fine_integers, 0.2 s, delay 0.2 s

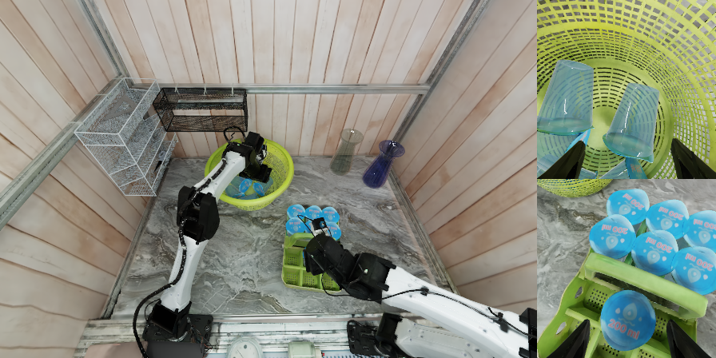R 213 -107 135, 60 18 -78, 30 -95 1, 68. L 533 102 98, 35 -20 -92, -33 -94 8, 77. Camera -51 28 799, 63 4 -77, 6 -100 0
21324,-10715,13531,-28427,-4363,-10099,6770,53341,10179,9830,29055,-4671,5726,7673

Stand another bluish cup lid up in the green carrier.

21320,-10719,13521,-28418,-4366,-10104,6666,54983,8185,6184,28625,-4531,5730,7986
